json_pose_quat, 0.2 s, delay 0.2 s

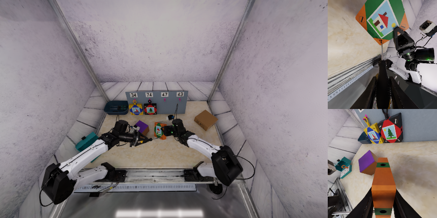R 296 -65 160, 55 64 -54, 42 -77 -49, 30. L 181 63 202, 6 -88 -47, 28 -44 85, 25. Camera -142 -67 893, 66 0 -75, 0 -100 0
{"right": {"position": [0.296, -0.065, 0.160], "rotation": [0.325, -0.870, -0.108, -0.355], "gripper": 0.030}, "left": {"position": [0.181, 0.063, 0.202], "rotation": [0.512, 0.847, 0.138, -0.046], "gripper": 0.025}}

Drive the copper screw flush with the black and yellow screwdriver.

{"right": {"position": [0.296, -0.063, 0.163], "rotation": [0.334, -0.865, -0.110, -0.358], "gripper": 0.000}, "left": {"position": [0.181, 0.065, 0.197], "rotation": [0.540, 0.803, 0.232, -0.098], "gripper": 0.000}}
